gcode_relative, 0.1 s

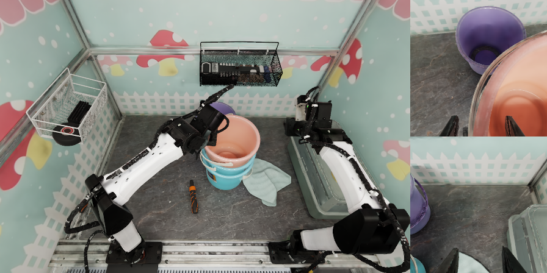R 415 -304 291, 81 -1 -58, 0 -100 1, 42. L 351 50 301, 73 -10 -67, -13 -99 1, 41. Camera -128 59 848, 64 -2 -77, 0 -100 2

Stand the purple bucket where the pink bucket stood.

T1 G91 G1 X0.0 Y0.0 Z0.0 A0.0 B0.0 C0.0 S42.0
T2 G91 G1 X-4.6 Y0.8 Z15.6 A-0.2 B-0.2 C0.0 S41.8
